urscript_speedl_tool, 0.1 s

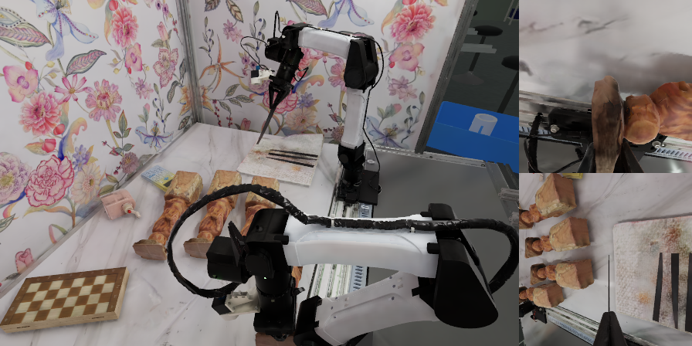R 39 432 976, -39 86 -34, 35 48 81, 2. L 30 577 285, 11 99 -8, 14 6 99, 23. Camera 675, -1 59 80, 100 1 0

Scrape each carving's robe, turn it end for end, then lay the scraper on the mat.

speedl(in_tool([0.000, 0.000, 0.000, 0.00, 0.00, 0.00]), a=5) # right
rq_move(255) # right
speedl(in_tool([0.018, -0.127, 0.011, 0.02, 0.01, 0.07]), a=5) # left
rq_move(255) # left
